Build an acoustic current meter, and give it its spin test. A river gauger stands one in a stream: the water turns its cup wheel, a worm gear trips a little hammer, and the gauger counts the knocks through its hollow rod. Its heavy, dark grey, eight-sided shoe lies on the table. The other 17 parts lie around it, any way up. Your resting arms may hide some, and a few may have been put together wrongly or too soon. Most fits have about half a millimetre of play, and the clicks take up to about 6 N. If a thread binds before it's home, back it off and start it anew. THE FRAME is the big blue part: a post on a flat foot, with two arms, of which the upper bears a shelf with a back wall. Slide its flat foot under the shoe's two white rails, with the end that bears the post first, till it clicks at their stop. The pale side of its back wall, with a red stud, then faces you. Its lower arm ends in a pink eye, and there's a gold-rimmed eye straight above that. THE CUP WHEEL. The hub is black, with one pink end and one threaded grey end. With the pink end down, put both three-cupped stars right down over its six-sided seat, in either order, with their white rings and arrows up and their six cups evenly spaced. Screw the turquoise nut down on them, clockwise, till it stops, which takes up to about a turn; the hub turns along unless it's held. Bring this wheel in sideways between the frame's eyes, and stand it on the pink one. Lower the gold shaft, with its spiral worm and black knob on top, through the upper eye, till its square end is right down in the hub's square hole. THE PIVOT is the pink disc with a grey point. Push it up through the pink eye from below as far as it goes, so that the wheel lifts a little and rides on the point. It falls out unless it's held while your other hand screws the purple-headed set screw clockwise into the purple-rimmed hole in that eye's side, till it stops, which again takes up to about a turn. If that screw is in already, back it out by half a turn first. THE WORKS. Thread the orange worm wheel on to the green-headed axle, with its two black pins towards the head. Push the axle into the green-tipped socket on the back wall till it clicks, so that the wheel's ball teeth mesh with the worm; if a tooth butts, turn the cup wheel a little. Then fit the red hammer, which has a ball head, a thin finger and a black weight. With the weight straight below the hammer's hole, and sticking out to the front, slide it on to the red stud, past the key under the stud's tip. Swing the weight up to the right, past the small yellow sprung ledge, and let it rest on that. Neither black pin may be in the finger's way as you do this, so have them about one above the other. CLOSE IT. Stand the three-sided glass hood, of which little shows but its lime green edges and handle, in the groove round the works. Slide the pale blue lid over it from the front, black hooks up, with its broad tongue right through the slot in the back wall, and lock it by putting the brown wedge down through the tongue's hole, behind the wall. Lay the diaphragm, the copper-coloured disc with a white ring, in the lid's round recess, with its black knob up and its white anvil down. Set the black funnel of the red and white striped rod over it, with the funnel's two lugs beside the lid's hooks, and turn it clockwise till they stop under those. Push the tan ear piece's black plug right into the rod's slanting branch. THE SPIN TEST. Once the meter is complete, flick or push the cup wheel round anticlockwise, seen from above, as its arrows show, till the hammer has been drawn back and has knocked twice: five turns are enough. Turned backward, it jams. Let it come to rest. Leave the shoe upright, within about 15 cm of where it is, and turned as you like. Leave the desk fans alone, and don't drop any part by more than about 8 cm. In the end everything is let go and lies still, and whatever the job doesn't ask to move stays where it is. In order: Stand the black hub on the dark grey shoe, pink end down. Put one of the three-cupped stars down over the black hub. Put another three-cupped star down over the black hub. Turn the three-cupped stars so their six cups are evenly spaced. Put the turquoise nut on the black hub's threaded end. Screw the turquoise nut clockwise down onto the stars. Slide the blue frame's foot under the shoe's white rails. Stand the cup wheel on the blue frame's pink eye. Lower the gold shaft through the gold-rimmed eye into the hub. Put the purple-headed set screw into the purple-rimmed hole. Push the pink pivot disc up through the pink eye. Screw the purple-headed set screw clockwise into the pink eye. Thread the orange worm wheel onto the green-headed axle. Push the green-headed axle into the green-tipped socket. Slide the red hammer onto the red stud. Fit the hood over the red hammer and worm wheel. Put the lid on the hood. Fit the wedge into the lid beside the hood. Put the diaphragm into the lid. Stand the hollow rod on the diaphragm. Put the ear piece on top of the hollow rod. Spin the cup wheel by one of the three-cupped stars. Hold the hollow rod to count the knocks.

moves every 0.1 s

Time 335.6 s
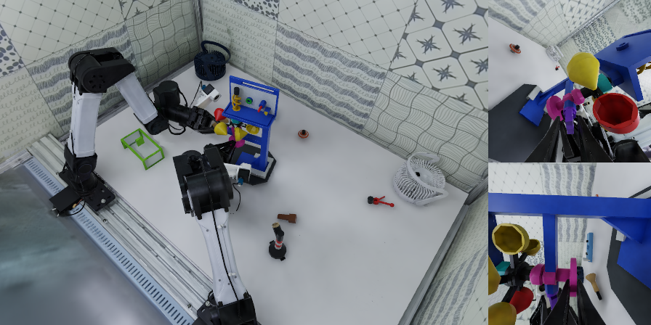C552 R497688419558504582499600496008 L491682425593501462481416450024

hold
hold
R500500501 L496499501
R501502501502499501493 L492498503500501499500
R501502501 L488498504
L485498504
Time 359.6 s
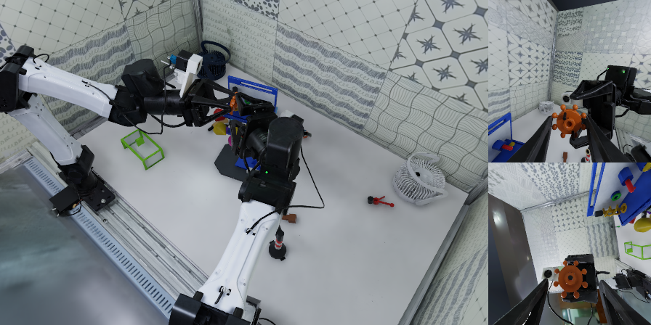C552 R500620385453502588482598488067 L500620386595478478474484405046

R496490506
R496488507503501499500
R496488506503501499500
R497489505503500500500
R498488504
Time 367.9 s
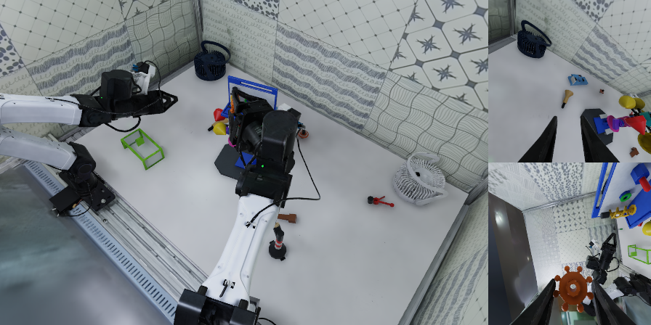C552 R499618388454501589483598490047 L449674449566539565573448457032

L480515529493485506500
L480514531493485507500
L480512530494485506500
L479514530494485507500
L478515530493484507500
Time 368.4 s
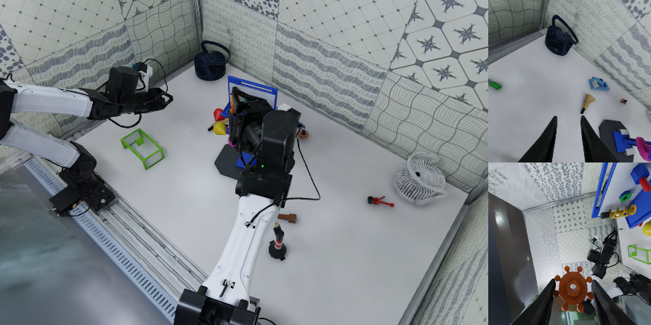C552 R499618388454501589483598490047 L442683460550551570584451476032

L480514529494485507500
L478514530494485507500
L476516531493484507500
L477515530494484507500
L476516528494481509500
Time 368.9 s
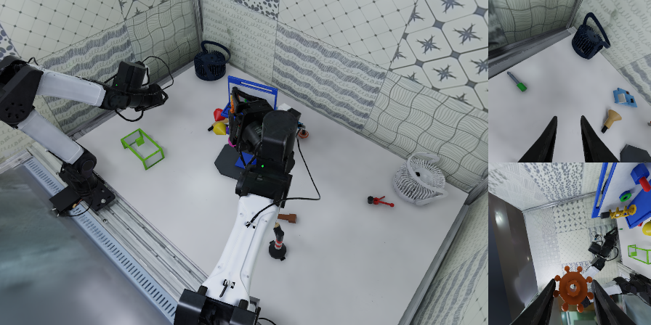C552 R499618388454501589483598490047 L434692471531562572590457498032

L475516527494479510500
L477514521496476512500
L478511514497475513500
L478509508499474514500
L478508505499473515500
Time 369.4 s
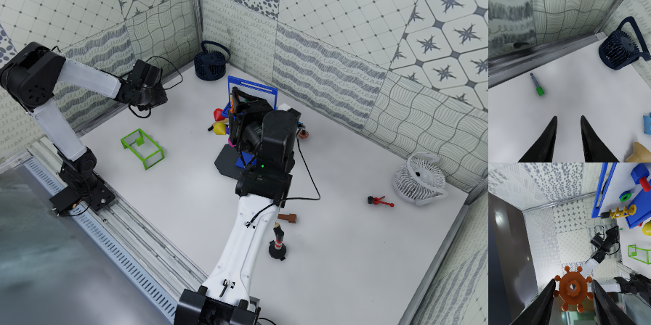C552 R499618388454501589483598490047 L429699478505568573592469523032

L476508505500472516500
L473507504500472517500
L473506503501472517500
L473504501501473517500
L477501499501480515500
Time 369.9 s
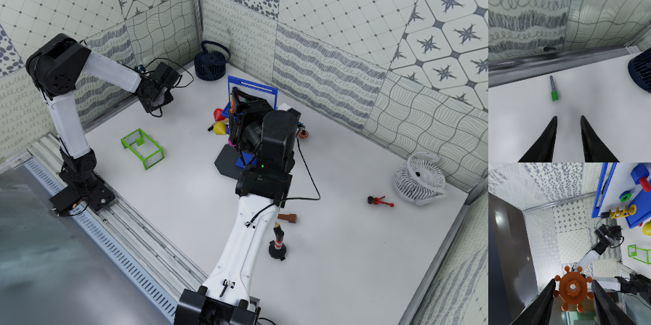C552 R499618388454501589483598490047 L424703481474567569584481551032

L478500497500483514500
L479500496500484513500
L482501498499484514500
L484500496499488512500
L486499496499490511500
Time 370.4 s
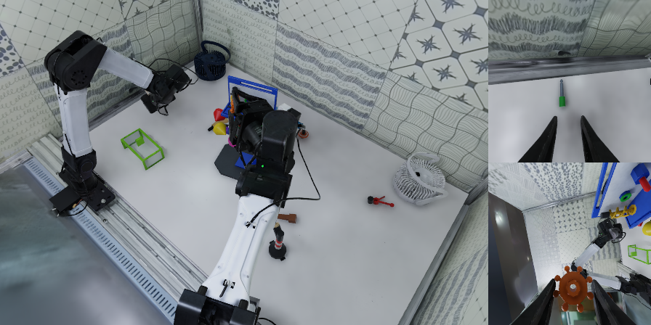C552 R499618388454501589483598490047 L421705483457565563575487565032

L488498497499492510500
L491497499499494509500
L491497497499496509500
L490495495498497509500
L490495495498498509500
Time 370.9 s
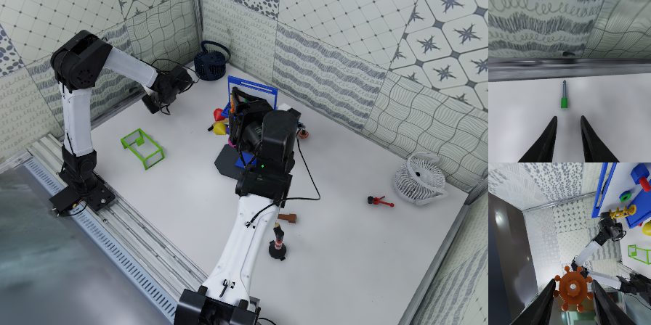C552 R499618388454501589483598490047 L421706483453564560572488569032

L491495496499499508500
L491495496499500508500
L493496496499500507500
L495497496498500506500
L497498498499500504500
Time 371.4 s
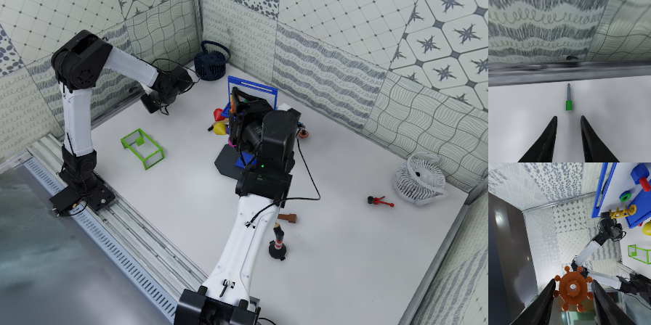C552 R499618388454501589483598490047 L419705482448562559572493569032

hold
hold
hold
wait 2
L499506504500501498500
L498511508
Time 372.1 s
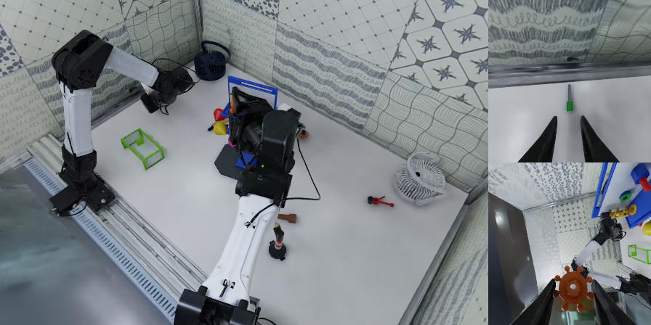C552 R499618388454501589483598490047 L419705483448561560572494569032

L496516510500501497500
L494519509
L493518508500501497500
L496515508500501496500
L498513507499502496500
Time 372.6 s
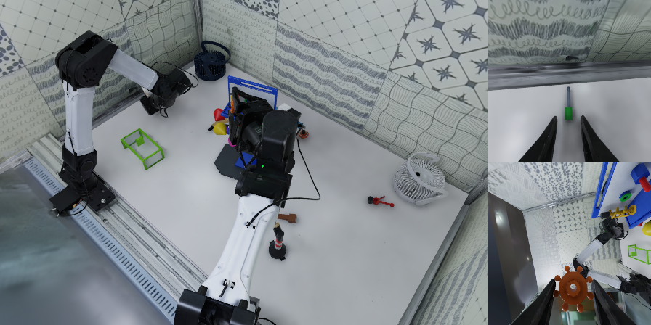C552 R499618388454501589483598490047 L417709485448560561572493569032

L497512507499501497500
L496512505498501497500
L495512504498501498500
L495511502
L496509501498500499500
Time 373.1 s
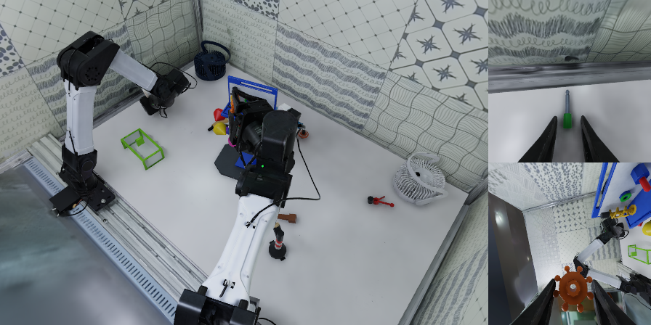C552 R499618388454501589483598490047 L415711487448560561572493569032

L497508500
L498506500
L498504501
L499503501
L499503501
L499503501
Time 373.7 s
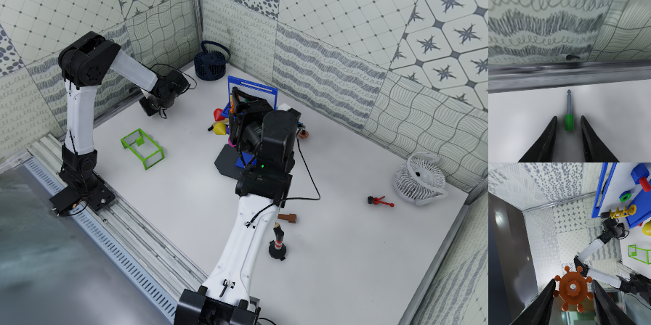C552 R499618388454501589483598490047 L414712487448561560572494569032

L500503501
L501502500
hold
hold
L500501498
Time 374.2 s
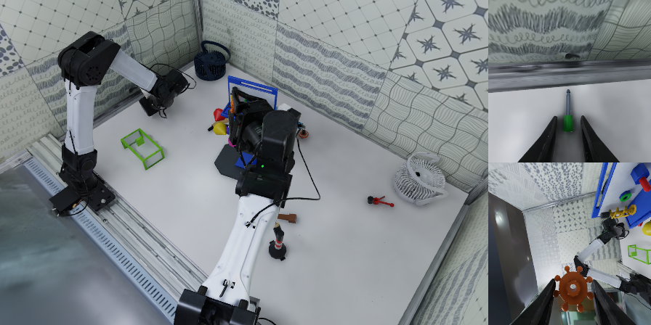C552 R499618388454501589483598490047 L415713487449562560572493569032

L500502498500501500500
hold
hold
hold
hold
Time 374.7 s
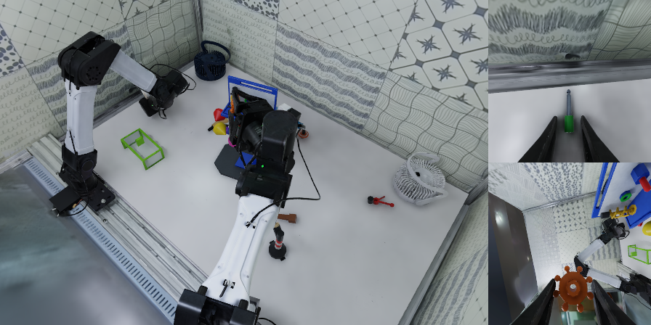C552 R499618388454501589483598490047 L414713487449561560572493569032

hold
hold
hold
hold
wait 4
L500500499499500500469
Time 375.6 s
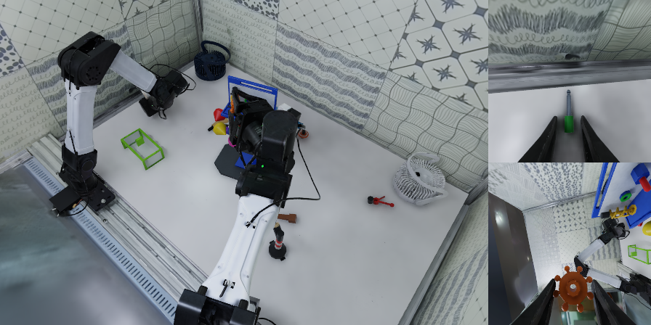C552 R499618388454501589483598490047 L414713487449561560572493569022

L500500499499500500469
L501500500500501499488
L501500501500501499490
L501500500500500499490
L501499501500500500490
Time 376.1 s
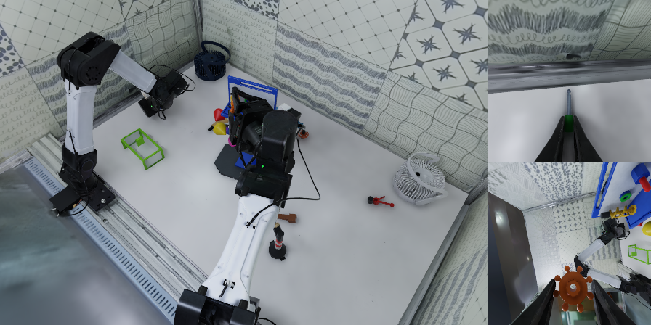C552 R499618388454501589483598490047 L414713487449561560572493569011

hold
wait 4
R490505501498495499490 L500496500499500500490
R480510503496491497490 L500492499498500501490
R468514506494486494490 L503482497498502501490
R459516508492482492490 L505472496499503501490
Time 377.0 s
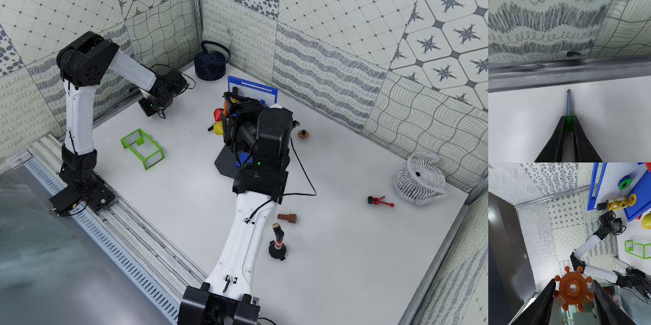C552 R493621389447505585485598485047 L414713486450564558573496568011

R467510507494485492490 L503471498501503501490
R467508505495485492490 L509461498504506501490
R466509505495485492490 L512455496505509501490
R465509505495485492490 L513454495505510501490
R466510505495485492490 L513453494506511501490
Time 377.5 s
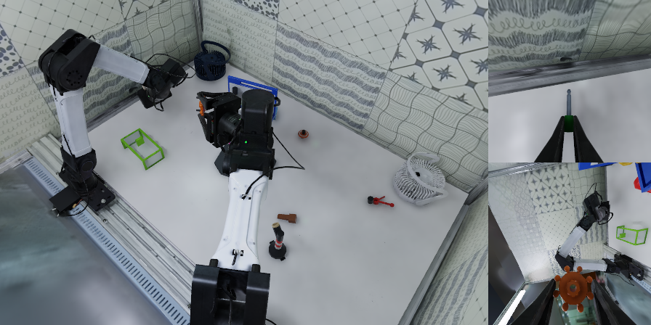C552 R479624392433515573497597477047 L419700484458565563579492561011

R467510505495485492490 L512456491505512502490
R465510505495484492490 L513457489504512502490
R464510505495484492490 L514455490505512501490
R465511503495484492490 L515453491506512501490
R465511503495484493490 L516451493506512501490
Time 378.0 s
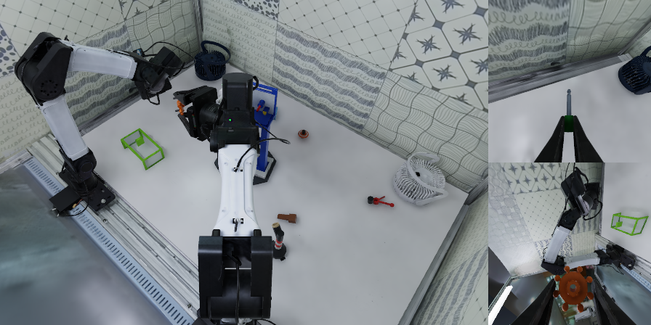C552 R466627395423525559510596472047 L425685479471565570588489547011

R476509501496488494490 L512462497506508501490
R475509501495487495490 L512459498507508500490
R473509501495487494490 L513457496507509500490
R467508502495485494490 L516450494507511499490
R472508501495487495490 L519443495509512497490
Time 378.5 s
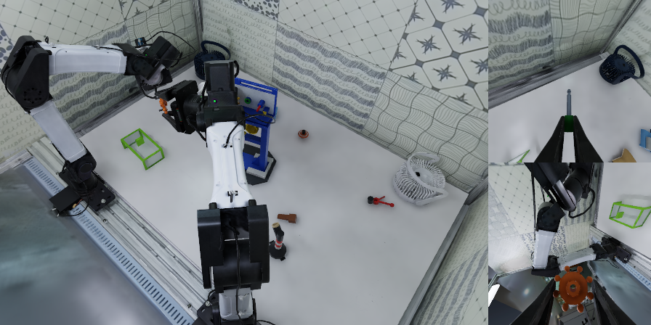C552 R455629398417533546520593470047 L431673475482564575593486534011

R480507501496490496490 L518443495509512497490
R485504502497492497490 L517447493508512498490
R489502500498494498490 L515449488507513497490
R492502499499495499490 L513450483507514496490
R495503497498496499490 L510455483507512496490
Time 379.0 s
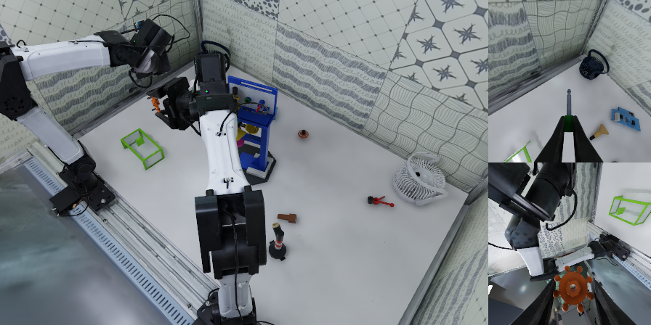C552 R451630399416536541524592469047 L438657469500561579597480515011

R496502497499496500490 L504461476507513496490
R496502498499496500490 L500467470506514496490
R496502498499497500490 L496473467505513496490
R496501499 L493477465504513496490
R497500499 L493481464504513497490
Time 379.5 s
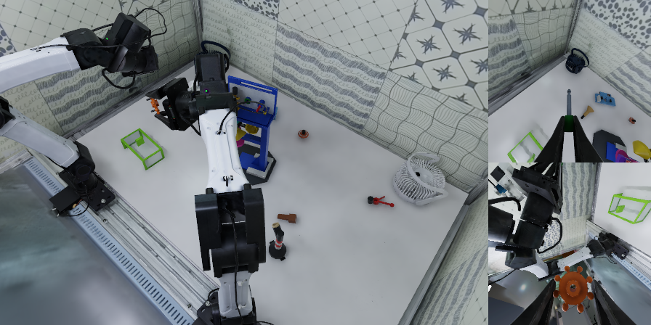C552 R450631399415536538525592469047 L438646456521558579596472496011

R498499499 L493484465503513497490
L492481465504513496490
L491479465504512495490
L492480466504511495490
L491479467504510494490
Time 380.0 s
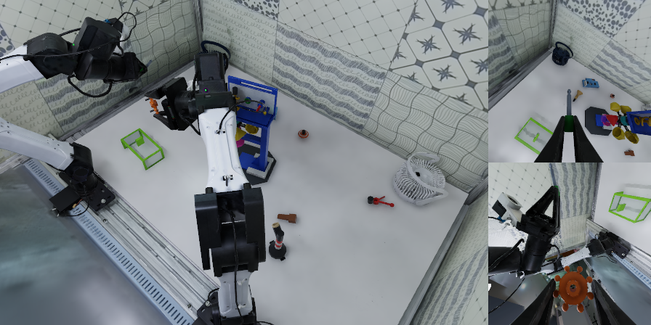C552 R450630399415536538525592469047 L436640439541556572591466475011

L489477468504508493490
L488476474505505493490
L487471475505505492490
L487469475506505491490
L488471476505505491490
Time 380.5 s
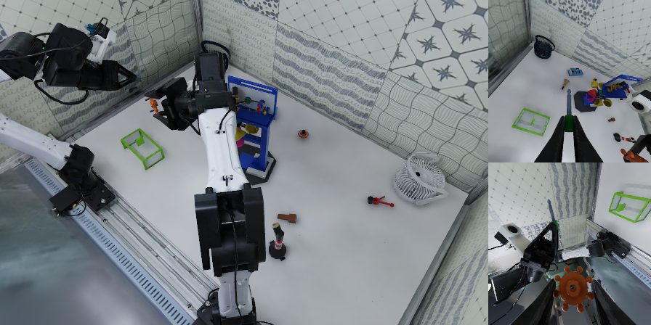C552 R450630399415536538525592469047 L435634422560553560580461455011

L488472476505505490490
L488472478505505489490
L489475485505502489490
L491483489503503489490
L494491490502504488490
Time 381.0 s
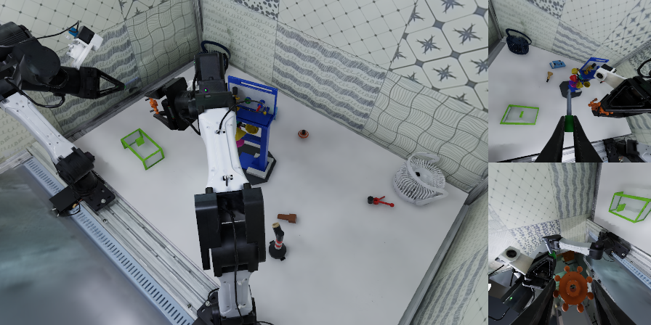C552 R450630399415536538525592469047 L433628407576548544564455438011

L498497485500510487490
L500499484499512485490
L500502486497513485490
L501501484496515485490
L502501483495514486490
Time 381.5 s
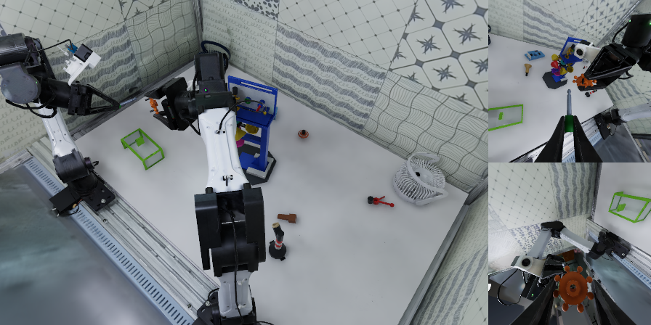C552 R450630399415536538525592469047 L431634396589543517540449424011

L503499484494512487490
L504497486494509489490
L505493493495503490490
L509489496496502489490
L513487496497503488490
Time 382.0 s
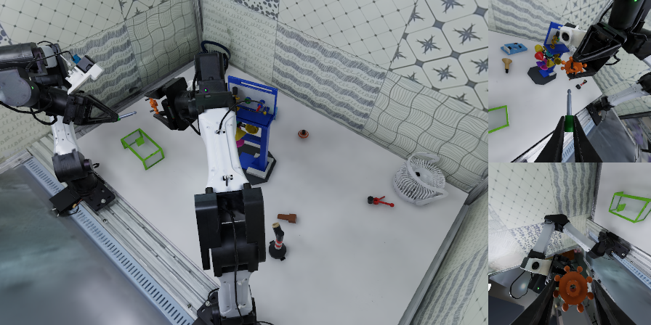C552 R450630399415536538525592469047 L432638392592540504528445421011

L515486496497505488490
L514478487498509488490
L515475479499514489490
L514478480500513491490
L513483494499504493490
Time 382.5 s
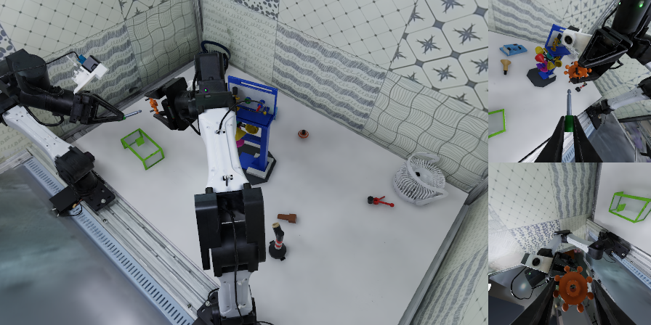C552 R450630399415536538525592469047 L434638393593537503526443422011

L512485496499503493490
L511486494500503493490
L510487495500502493490
L509486495500502493490
L509486498500500493490
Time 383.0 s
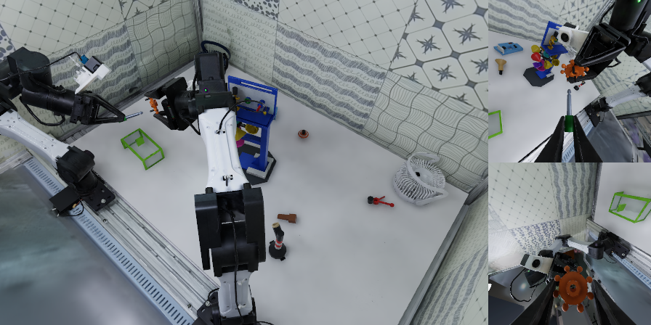C552 R450630399415536538525592469047 L435638391593537499522442421011

L509486500500498493490
L509486501500498493490
L508487503500497494490
L506489503500497495490
L504491503499498496490
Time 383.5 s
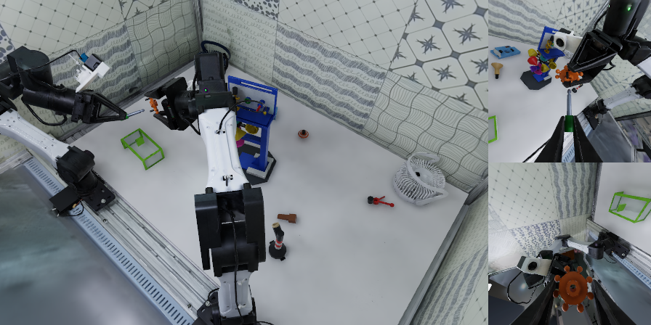C552 R450630399415536538525592469047 L437636391594533500520442421011

L502494502499498497490
L500497501
hold
hold
hold
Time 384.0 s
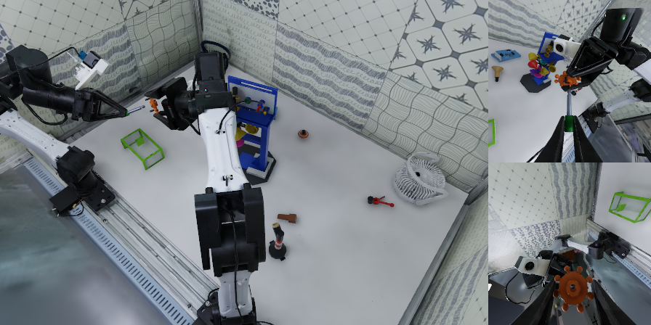C552 R450630399415536538525592469047 L437634392595531501520441422011

hold
hold
hold
hold
L500501499
L502500499
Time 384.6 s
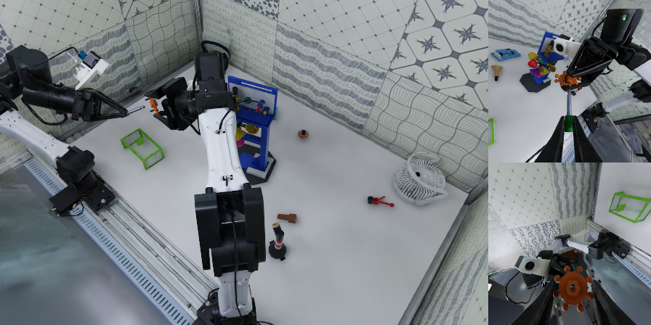C552 R450630399415536538525592469047 L437634392595531501520441422011

L504500500
L507500501
L509500501
L510499498
L508498496501503500490
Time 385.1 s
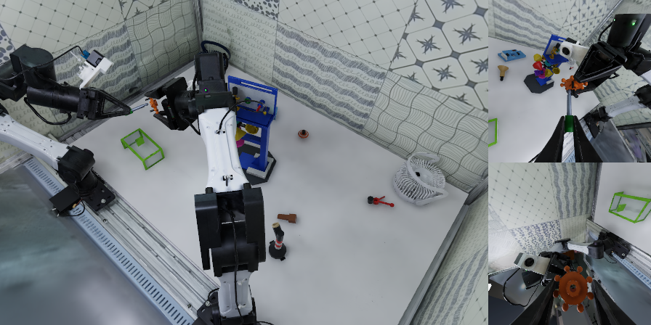C552 R450630399415536538525592469047 L439635394594532506525440424011

L506497494501504500490
L504497494501504500490
L504497495501503499490
L503496496501503499490
L503496497
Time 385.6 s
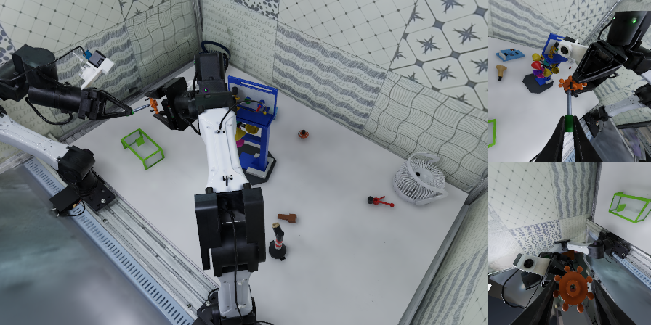C552 R450630399415536538525592469047 L440635393594533504524441423011

L502497497
L502497498
L500497500
L500498501
L500498501
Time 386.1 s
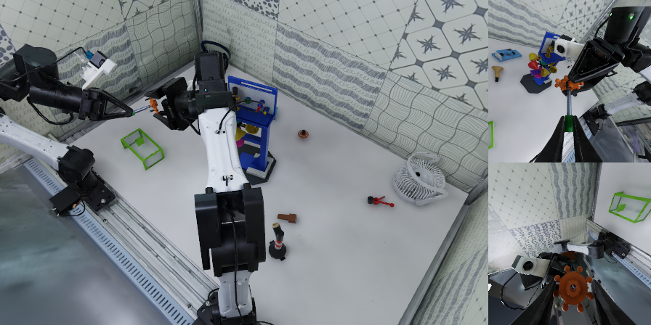C552 R450630399415536538525592469047 L440635393595532502522441422011

L499498501
hold
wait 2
L499499501499500501490
hold
hold
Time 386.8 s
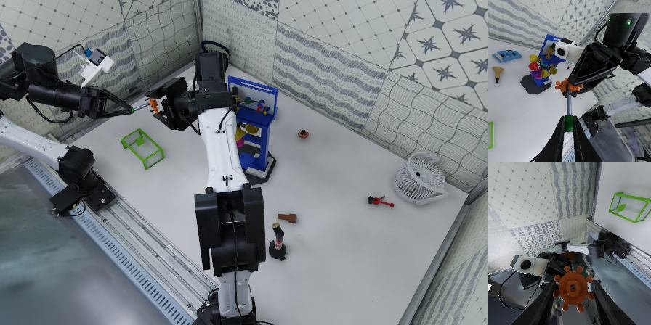C552 R450630399415536538525592469047 L440634393595532503522440423011

L499503498
L499504499
L499504500
L499504500
L500503500
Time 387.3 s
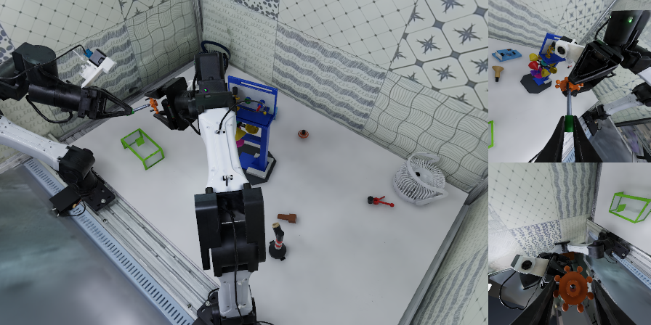C552 R450630399415536538525592469047 L440634393595533502522441423011

hold
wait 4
L499501500
L499502500500502500490
L499502500
hold
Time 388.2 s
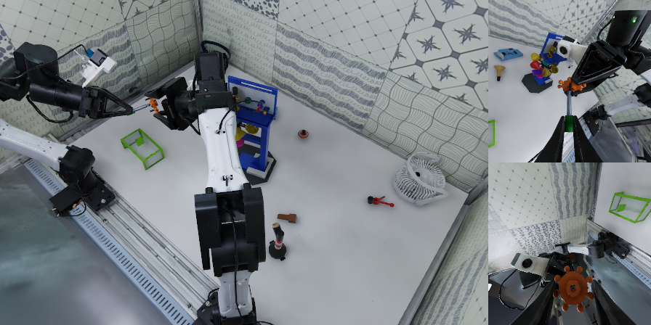C552 R450630399415536538525592469047 L440635394594533503523440423011

L499501497
L499501497
L499501498
hold
hold
